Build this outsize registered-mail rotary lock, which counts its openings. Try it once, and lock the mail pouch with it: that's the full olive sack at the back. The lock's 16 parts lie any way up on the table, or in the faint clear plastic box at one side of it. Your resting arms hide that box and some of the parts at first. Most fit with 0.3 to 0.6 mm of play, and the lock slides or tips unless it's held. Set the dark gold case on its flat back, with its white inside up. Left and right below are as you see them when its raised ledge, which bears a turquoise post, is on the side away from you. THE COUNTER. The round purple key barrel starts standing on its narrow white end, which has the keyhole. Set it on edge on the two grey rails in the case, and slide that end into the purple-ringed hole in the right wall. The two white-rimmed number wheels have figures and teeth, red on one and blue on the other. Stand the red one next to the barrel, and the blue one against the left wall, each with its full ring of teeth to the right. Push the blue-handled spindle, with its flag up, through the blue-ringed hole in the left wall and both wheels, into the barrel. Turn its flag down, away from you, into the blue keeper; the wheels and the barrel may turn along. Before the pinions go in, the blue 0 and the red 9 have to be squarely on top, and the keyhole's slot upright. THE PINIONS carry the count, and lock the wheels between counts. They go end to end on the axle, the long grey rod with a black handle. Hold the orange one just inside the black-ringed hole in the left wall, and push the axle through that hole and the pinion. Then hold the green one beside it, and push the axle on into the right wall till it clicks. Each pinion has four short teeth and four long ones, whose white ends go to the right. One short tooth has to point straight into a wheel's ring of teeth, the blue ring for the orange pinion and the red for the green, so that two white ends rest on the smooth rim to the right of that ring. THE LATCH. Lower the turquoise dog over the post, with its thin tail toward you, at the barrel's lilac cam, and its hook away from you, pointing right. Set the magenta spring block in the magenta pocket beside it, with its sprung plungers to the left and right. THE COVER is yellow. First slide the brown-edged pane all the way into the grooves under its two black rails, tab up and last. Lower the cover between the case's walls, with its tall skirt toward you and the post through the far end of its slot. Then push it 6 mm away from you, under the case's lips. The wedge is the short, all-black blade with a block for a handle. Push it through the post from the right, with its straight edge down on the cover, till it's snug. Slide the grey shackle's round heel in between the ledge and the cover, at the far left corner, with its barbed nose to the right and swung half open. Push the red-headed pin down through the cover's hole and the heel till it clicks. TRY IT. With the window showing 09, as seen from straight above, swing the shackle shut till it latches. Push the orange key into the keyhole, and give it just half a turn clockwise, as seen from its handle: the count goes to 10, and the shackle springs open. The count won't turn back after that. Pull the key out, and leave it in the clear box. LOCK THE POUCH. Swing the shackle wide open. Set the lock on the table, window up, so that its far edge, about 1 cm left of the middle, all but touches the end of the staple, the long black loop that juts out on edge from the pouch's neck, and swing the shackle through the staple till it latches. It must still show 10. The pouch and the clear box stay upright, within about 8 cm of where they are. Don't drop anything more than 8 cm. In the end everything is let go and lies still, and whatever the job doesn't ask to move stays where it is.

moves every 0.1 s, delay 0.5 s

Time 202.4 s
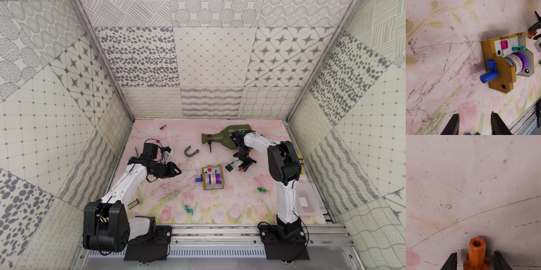C551 R556721361511598483448520583036 L467693340561576523579441485032

R500500500500500500479
R500499500500500500479
R500499500500500500479
hold
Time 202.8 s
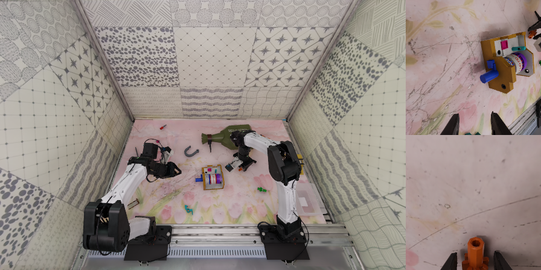C551 R556721361511598483448520583022 L467693340561576523579441485032

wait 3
L487505505503496504491
L473510510505492508491
L470512511505491509495
L465516514506490512500
L462517516507489513500
L466515515507490512500
L464514517507489513500
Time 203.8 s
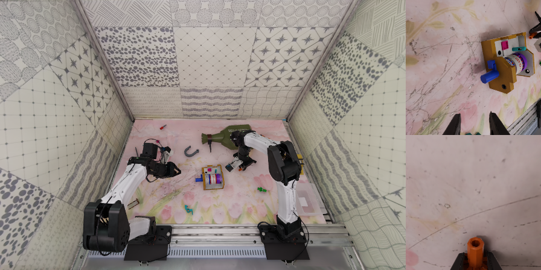C551 R556721361511598483448520583022 L464694341559576526581443486024

L461514519508489514500
L465512517507490513500
L462514518507488514500
L460514520508487514500
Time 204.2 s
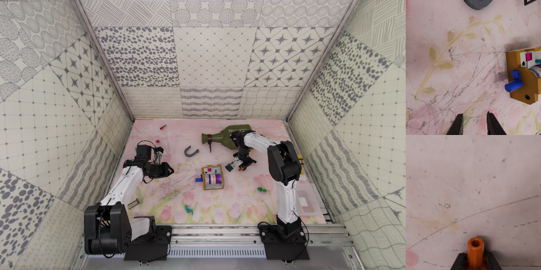C551 R556721361511598483448520583022 L454698344547581536587452494024

L464514517507488512500
L461514518506487513500
L459515520506486514500
L464514518505488512500
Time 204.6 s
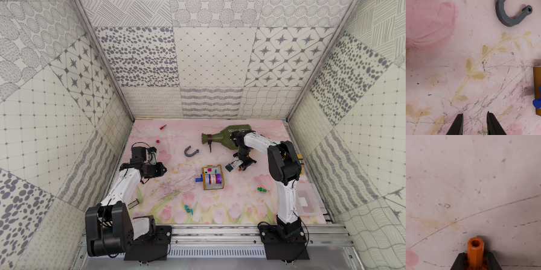C551 R556721361511598483448520583022 L444701348534583544593462499024

L461516518505486513500
L458515519506485514500
L463513517506486512500
L461512517506485512500
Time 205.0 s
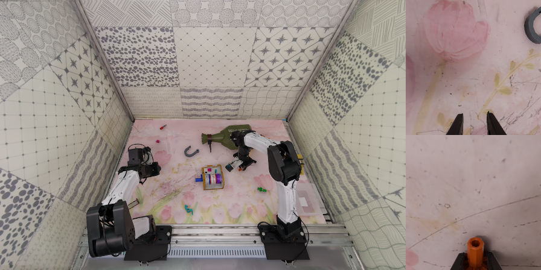C551 R556721361511598483448520583022 L434704352518583553596473509024

L462510517506485511500
L462511516506485511500
L471509511505488508500
L475507510504489507500
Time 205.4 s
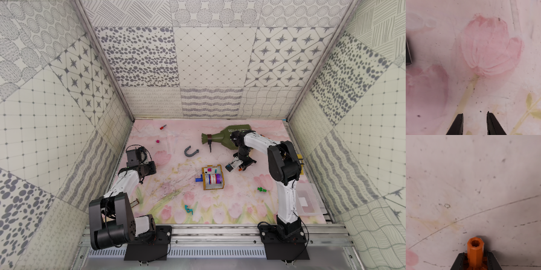C551 R556721361511598483448520583022 L424709356503582557597484519024

L477505510504490506500
L477507509503490506500
L479506507503490505500
L481505506503491505500
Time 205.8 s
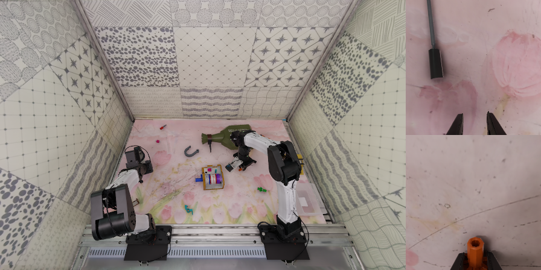C551 R556721361511598483448520583022 L416712360489580559596492528024

L482505506503492504500
L483506505503492504500
L483507504502492504500
L485506504502493503500
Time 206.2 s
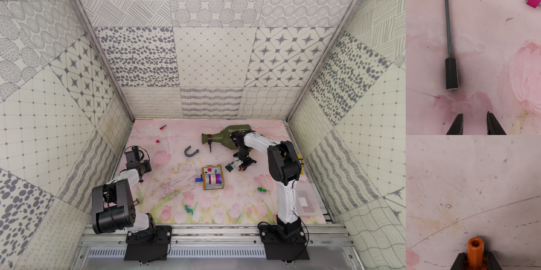C551 R556721361511598483448520583022 L411713362482578560594496533024

L488506502502494502500
L490505501501494501500
L492504500501495501500
L493505500501495501500
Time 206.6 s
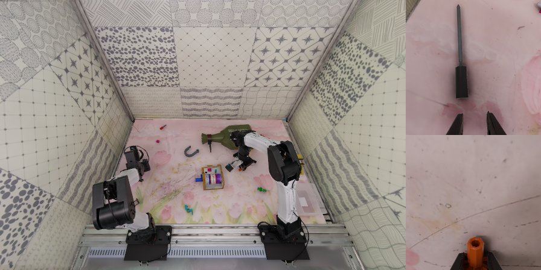C551 R556721361511598483448520583022 L408713363477576561593499537024

L494505500501496501500
L494505500501496501500
L495505499500497500500
L496503499
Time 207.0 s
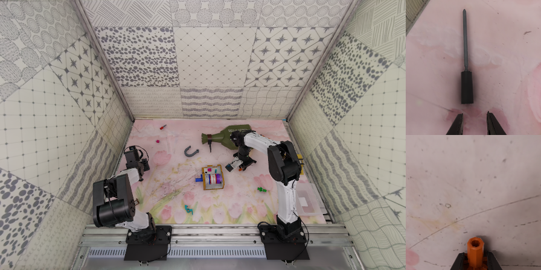C551 R556721361511598483448520583022 L407713364475575561592500538024

L498501500
hold
hold
L501502499
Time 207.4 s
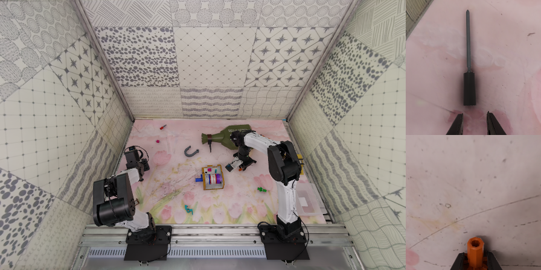C551 R556721361511598483448520583022 L406714364473575561591500541024

L501501499
hold
hold
hold
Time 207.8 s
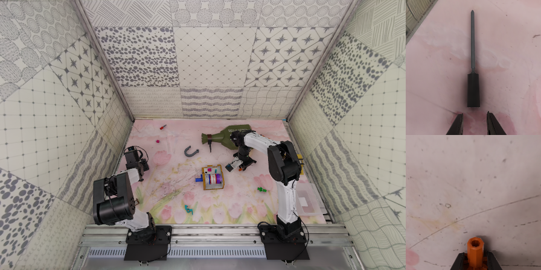C551 R556721361511598483448520583022 L405714364472574561591500542024

L499506504
L497510507500500501500
L495512510
L494507511
L495499511504500501500
L494496512504500502500
L494496513504500502500
L494499513503500501500
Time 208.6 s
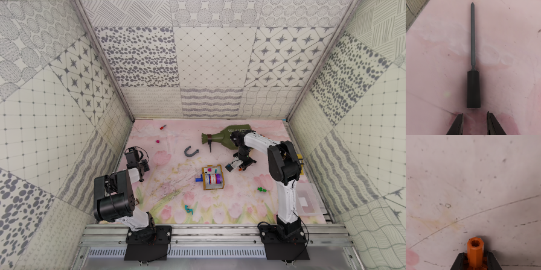C551 R556721361511598483448520583022 L405719364472576559591500542024

L495497512503500501500
L495499510
L496500509
L497500507
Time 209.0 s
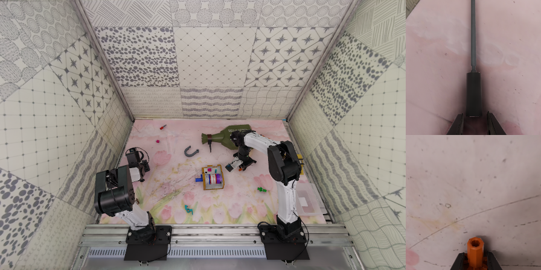C551 R556721361511598483448520583022 L404721365472576559591500542024

L498500505
L499500503
L499500503
L499500503
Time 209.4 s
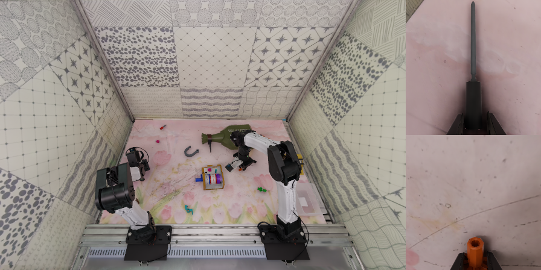C551 R556721361511598483448520583022 L403721368471574561590500543024

L499500503
L499500502
hold
hold
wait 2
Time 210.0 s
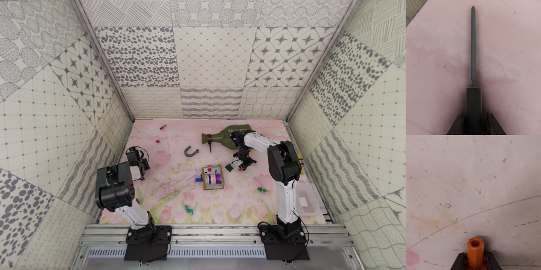C551 R556721361511598483448520583022 L403721369471573561590500543024

L500500500500500500476
L500500500500500500476
L501500500500500500486
L501500500500500500486
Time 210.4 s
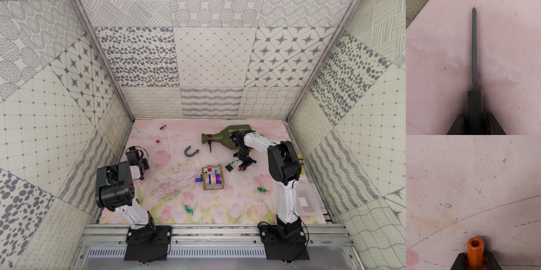C551 R556721361511598483448520583022 L402721369471574561590500543024

L501501500500500500486
hold
hold
hold
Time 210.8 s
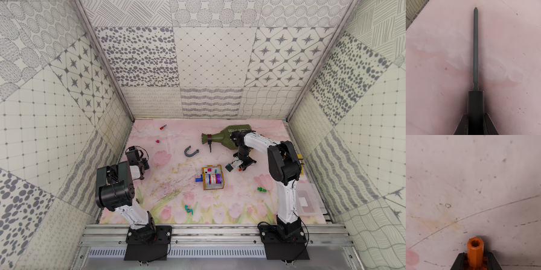C551 R556721361511598483448520583022 L402721369471574561590500543014

hold
R500497500 L501497499
R500493500 L501493499
R500479500 L501478499
R501465499 L501463499
R498459493505500495490 L503461497496507501490
R495458487510499490490 L504464498495514502490
R490465479516500487490 L510477493491520503490
R483475475518501486490 L515487487488523502490
R482486474521503487490 L520489484488526502490
R481490482525505489490 L522485485490527502490
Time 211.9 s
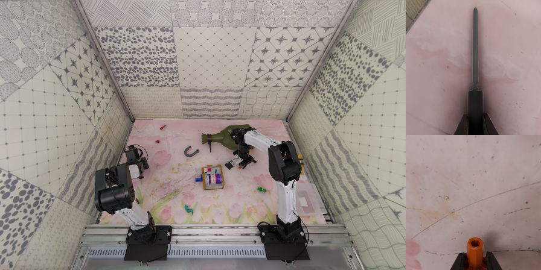C551 R556714364510598486448517584022 L402715369471576559591501542014

R479491485528506492490 L523483485493528502490
R476489488531507495490 L525482485494529502490
R475489488532507499490 L527483484495529501490
R475490488532507502490 L528484484495530500490
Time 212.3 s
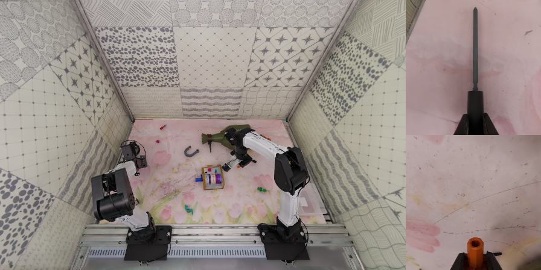C551 R550704356522598502447510584022 L406712366482582554597506523014

R475491489532507505490 L530484483496530499490
R473491489532507508490 L531484482496530499490
R473492489532507510490 L532484481498530498490
R472492489532507513490 L533484481498531497490
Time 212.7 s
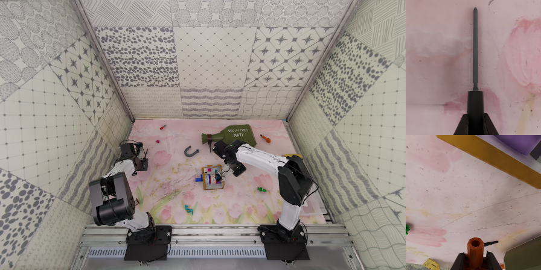C551 R542702348529592526447493585022 L412711361495588548600508496014

R472492489531507515490 L534484480499531496490
R472492490531506517490 L535484480500531495490
R473492490530506520490 L536485479501531494490
R473493489529505522490 L536485478502531493490
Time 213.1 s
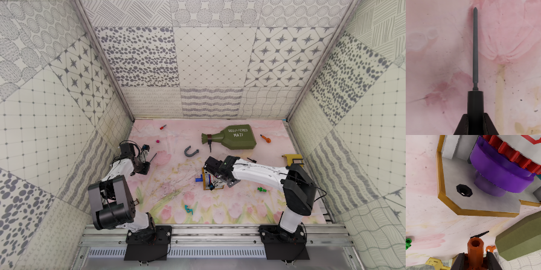C551 R533700341527583549449469580022 L419709355508591540595505470014

R474493490528504523490 L537485478503531491490
R473493490527504525490 L537485478504531490490
R474496491525503526490 L538485477505530489490
R475498491524503527490 L538486476505530488490
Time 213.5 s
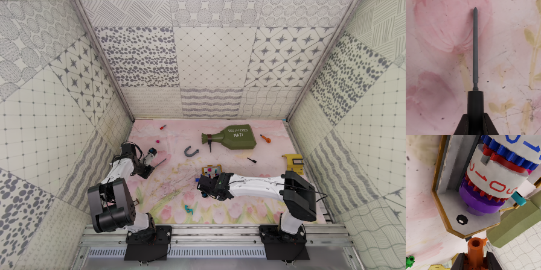C551 R525701334519571568455445570022 L428708349521593531583500444014

R477504492523502527490 L539487475506529487490
R479507492522502528490 L539489473506529486490
R483510501519502525490 L539491471507528485490
R485511509516502523490 L538493470507527483490
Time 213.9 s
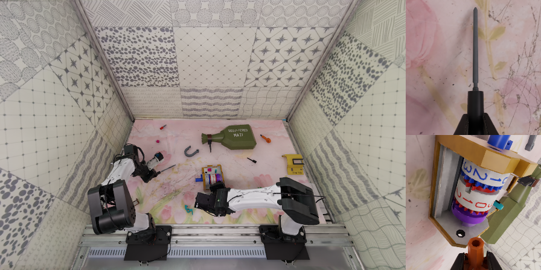C551 R518700329507557582468424556022 L436707343535591523564495423014

R486509519512502518490 L536494472508526482490
R487507524509502513490 L534494474508525482490
R489501520507502510490 L527494480506519485490
R492497512506501508490 L525499484504515486490
